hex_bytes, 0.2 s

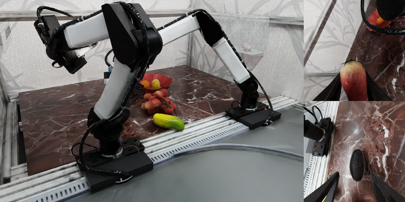R -108 368 792, -33 79 -52, -56 28 78, 71. L -281 208 825, -2 39 92, 63 72 -29, 47. Camera 445, 0 41 91, 100 0 0

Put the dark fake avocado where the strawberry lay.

7FB7F780A8007F68043AE7FB7FC7FA8008008008AD
